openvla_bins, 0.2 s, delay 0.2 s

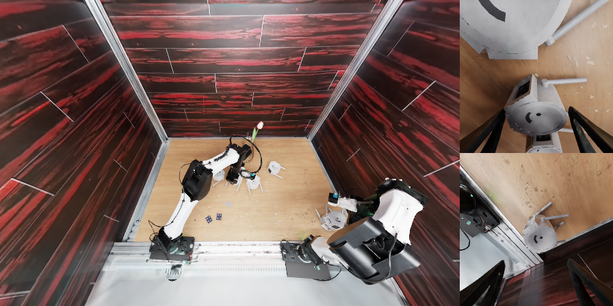R 508 273 592, 0 63 78, 55 -65 52, 93. L 32 147 849, -1 63 78, -39 72 -58, 93. Camera 795, -1 -63 -78

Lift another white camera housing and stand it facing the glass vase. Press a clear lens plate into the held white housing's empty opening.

128 128 128 128 128 128 255 125 131 117 128 110 106 145
